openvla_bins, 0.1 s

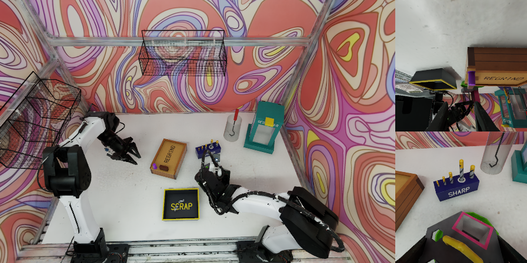R 67 168 859, 1 -33 94, 100 4 1, 79. L -268 121 863, 56 65 51, 28 -73 62, 29. Camera 874, 0 -64 -77

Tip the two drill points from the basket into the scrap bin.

129 130 131 128 129 127 109 128 128 128 128 128 128 84
